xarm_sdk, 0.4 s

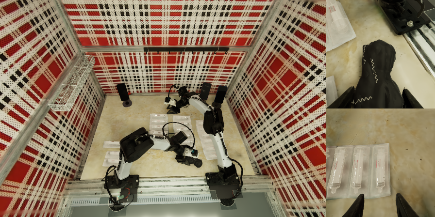R 476 6 84, 1 74 -67, 100 -3 -2, 46. L 114 -118 27, -34 -68 -65, -90 44 1, 67. Camera -156 80 910, 62 -3 -78, -3 -100 2
right.set_servo_cartesian([476.0, 5.6, 83.6, -178.0, -47.5, 86.8])
right.set_gripper_position(419)
left.set_servo_cartesian([114.3, -117.7, 26.8, 179.4, -49.4, -115.9])
left.set_gripper_position(603)

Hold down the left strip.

right.set_servo_cartesian([475.9, 5.7, 83.7, -177.9, -47.6, 86.7])
right.set_gripper_position(407)
left.set_servo_cartesian([114.1, -118.7, 22.7, 178.8, -49.3, -115.4])
left.set_gripper_position(134)
